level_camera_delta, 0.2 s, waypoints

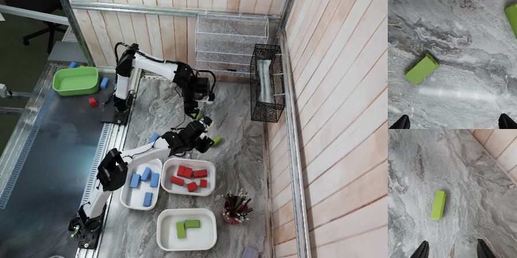R 67 1085 583, 59 68 43, 72 -19 -67, 49. L 1 1107 763, 16 98 -8, 9 -10 -99, 88. Camera 1233, 0 86 51, 100 0 0

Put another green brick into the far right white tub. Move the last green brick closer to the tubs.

R510519529512508504499 L504499530500470504501
